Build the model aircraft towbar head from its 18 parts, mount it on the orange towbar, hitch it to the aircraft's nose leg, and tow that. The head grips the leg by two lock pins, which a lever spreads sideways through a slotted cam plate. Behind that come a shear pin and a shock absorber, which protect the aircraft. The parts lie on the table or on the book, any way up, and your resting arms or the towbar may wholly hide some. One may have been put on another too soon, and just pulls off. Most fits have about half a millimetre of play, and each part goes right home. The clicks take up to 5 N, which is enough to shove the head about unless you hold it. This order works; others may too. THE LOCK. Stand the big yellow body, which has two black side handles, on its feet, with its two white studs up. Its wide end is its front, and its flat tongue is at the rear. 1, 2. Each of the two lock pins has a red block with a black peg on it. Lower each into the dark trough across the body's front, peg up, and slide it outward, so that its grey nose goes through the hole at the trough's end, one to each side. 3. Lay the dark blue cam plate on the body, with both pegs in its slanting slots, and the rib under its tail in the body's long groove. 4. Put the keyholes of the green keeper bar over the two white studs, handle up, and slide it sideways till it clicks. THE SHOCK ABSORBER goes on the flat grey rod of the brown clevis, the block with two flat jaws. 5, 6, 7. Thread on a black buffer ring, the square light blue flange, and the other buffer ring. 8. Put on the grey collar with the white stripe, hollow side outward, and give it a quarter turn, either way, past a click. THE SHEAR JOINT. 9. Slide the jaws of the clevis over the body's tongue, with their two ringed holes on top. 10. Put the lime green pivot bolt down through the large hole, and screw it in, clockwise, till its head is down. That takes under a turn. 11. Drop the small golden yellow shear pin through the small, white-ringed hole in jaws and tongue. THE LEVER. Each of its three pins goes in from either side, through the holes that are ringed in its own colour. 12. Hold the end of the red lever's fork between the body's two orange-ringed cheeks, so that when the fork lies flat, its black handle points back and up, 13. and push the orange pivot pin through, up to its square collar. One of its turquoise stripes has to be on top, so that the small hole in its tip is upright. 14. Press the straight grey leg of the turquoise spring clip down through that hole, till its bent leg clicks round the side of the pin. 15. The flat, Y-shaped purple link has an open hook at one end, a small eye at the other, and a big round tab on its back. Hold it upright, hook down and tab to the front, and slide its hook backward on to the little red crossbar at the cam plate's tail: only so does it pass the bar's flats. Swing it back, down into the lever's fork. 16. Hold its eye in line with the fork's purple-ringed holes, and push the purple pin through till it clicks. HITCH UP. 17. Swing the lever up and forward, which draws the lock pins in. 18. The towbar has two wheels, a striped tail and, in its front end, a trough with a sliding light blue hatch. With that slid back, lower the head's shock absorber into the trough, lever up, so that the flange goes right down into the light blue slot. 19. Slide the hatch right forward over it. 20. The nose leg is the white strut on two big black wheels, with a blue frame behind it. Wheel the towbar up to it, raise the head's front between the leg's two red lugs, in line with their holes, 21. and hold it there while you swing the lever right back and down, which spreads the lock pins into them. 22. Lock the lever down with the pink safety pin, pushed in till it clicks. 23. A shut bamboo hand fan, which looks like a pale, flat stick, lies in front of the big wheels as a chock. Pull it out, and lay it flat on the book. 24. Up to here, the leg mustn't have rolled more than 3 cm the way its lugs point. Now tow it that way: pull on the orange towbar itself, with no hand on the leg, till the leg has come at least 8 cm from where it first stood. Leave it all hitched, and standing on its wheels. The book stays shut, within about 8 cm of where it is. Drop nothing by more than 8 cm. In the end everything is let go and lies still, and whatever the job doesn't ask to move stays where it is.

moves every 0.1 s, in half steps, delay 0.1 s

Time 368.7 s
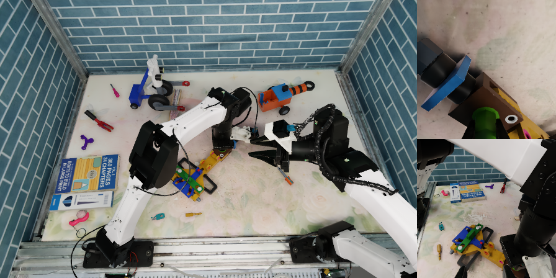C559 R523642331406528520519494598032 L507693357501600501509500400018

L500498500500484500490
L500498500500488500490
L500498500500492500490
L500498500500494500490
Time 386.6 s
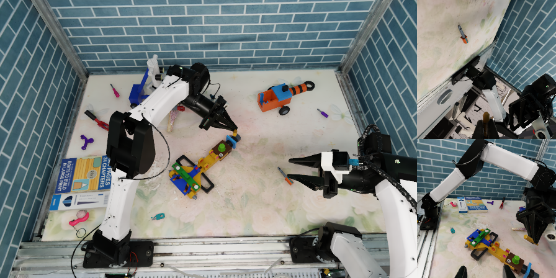C559 R542633312403513522520485597032 L518659355582540458554422531004

R489536492465488477500
R489540490460490470500
R493544491458492468500
R495546491457494464500
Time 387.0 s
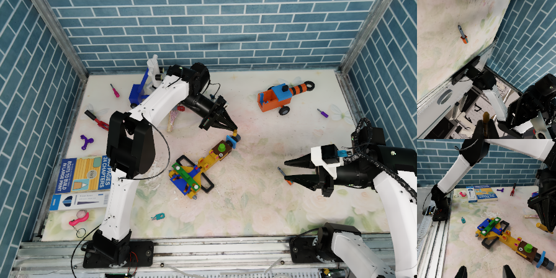C559 R541639312405529513513499599032 L518659355582540458554422531005

R499548494457496462500
R501548496457500460500
R505550497457502458500
R506548501460506456500
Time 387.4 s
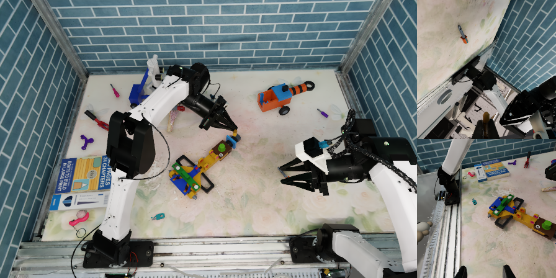C559 R540645312411545503512516598032 L518659355582540458554422531005

R510546503464508455500
R511546508468510451500
R512546512470512451500
R514544516473516450500
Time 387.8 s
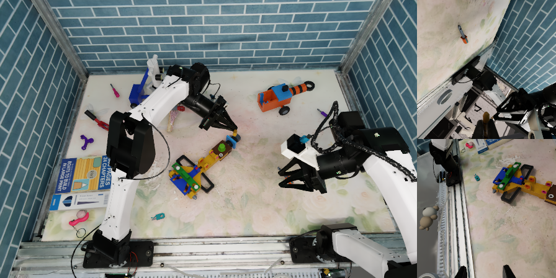C559 R541651311423564494518531593032 L518659355582540458554422531005

R515542520477518448500
R517538525483522447500
R516534529487524448500
R518532533491528448500
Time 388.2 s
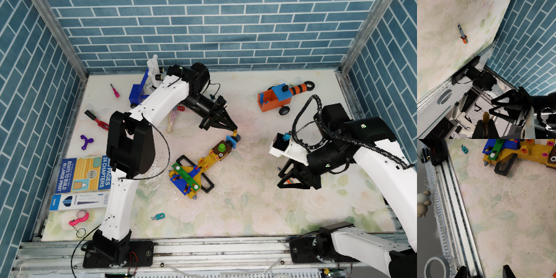C559 R542657313441580489532535588032 L518659355582540458554422531005

R517530537495530449500
R514526542501532450500
R514522546505532450500
R511516552513536451500
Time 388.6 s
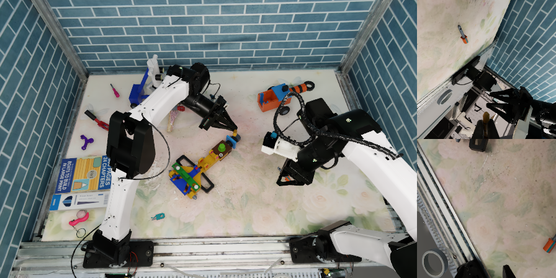C559 R544661318465593492552527581032 L518659355582540458554422531005

R508514556517538454500
R506508557522540457500
R504504561526540457500
R497498564532542462500
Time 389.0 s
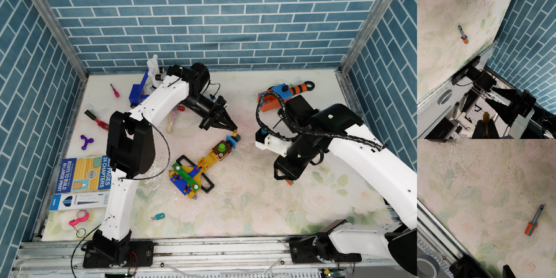C559 R544663323486599502567508574032 L518659355581540458554422531005

R493492566537542465500
R489486567543542470500
R485482567546542474500
R479476566549542479500
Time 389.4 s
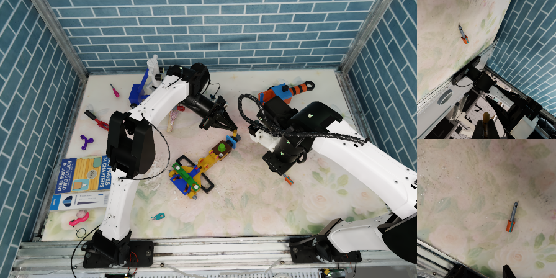C559 R542662330504598517577486562032 L518659355581540458554422531005

R475472565553540483500
R467466564556540488500
R465462562560538492500
R462460557559536496500
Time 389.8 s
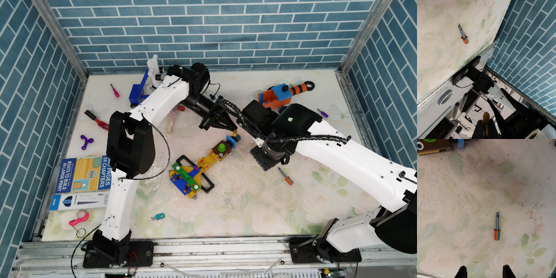C559 R537659336515592536583468545032 L518659355581540458554422531005

R461460551559534500500
R457458546560532504500
R453458544561530509500
R450456539563528513500
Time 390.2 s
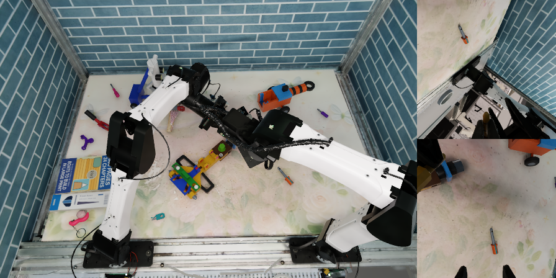C559 R531655340521582553587459528032 L518659355581540458554422531005

R446452537563528515500
R443452532564526519500
R440452528566524521500
R442460522563522525500
